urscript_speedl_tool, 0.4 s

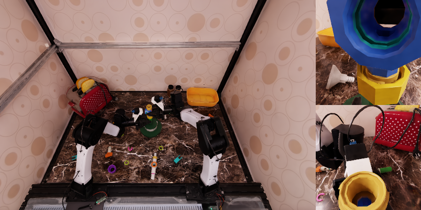R -46 691 528, -97 24 6, 8 4 100, 31. L -53 776 528, 98 6 20, 20 -3 -98, 28. Camera 878, 1 77 64, 100 -1 0

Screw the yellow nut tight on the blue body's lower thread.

speedl(in_tool([-0.007, -0.013, -0.005, 0.13, 0.00, 0.01]), a=5) # right
rq_move(196) # right
speedl(in_tool([0.054, 0.007, -0.007, -0.12, 0.01, 0.02]), a=5) # left
rq_move(179) # left
